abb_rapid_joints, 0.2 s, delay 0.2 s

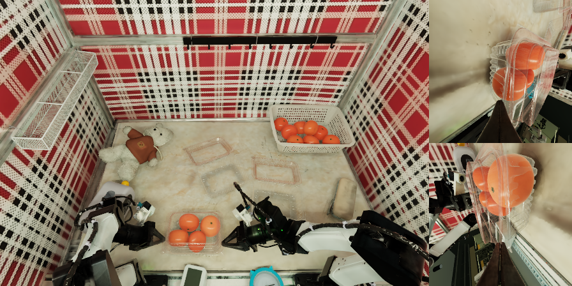R joints 52 83 21 27 -40 77, 114 17 85, -11 89 -45, -12 -46 -88, 3. L joints 21 65 27 -63 41 19, 134 236 66, 8 -67 -74, 7 -73 68, 0. Camera -120 55 890, 64 0 -77, -1 -100 0
T_ROB_R: MoveAbsJ [52.0,83.0,21.3,27.2,-39.6,76.9], vmax, fine, tool0;
T_ROB_R: g_MoveTo 2.6;
T_ROB_L: MoveAbsJ [20.6,65.3,27.3,-63.0,41.2,18.6], vmax, fine, tool0;
T_ROB_L: g_MoveTo 0.0;

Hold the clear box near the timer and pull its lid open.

T_ROB_R: MoveAbsJ [50.0,81.0,24.5,22.1,-44.1,80.8], vmax, fine, tool0;
T_ROB_R: g_MoveTo 0.0;
T_ROB_L: MoveAbsJ [20.6,66.5,26.1,-62.2,41.7,19.1], vmax, fine, tool0;
